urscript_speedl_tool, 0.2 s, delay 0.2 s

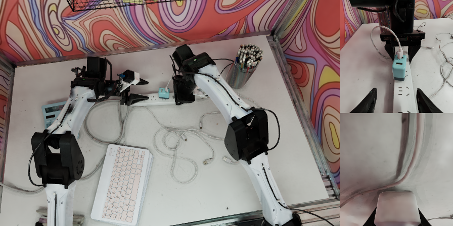R 27 777 354, -28 96 -3, 8 -1 -100, 40. L -94 719 360, 95 31 9, 7 5 -100, 57. Camera 792, 0 94 35, 100 0 0

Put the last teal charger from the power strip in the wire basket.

speedl(in_tool([-0.003, 0.000, 0.000, 0.00, 0.00, 0.00]), a=5) # right
rq_move(255) # right
speedl(in_tool([0.004, 0.005, 0.006, -0.02, 0.03, -0.01]), a=5) # left
rq_move(97) # left
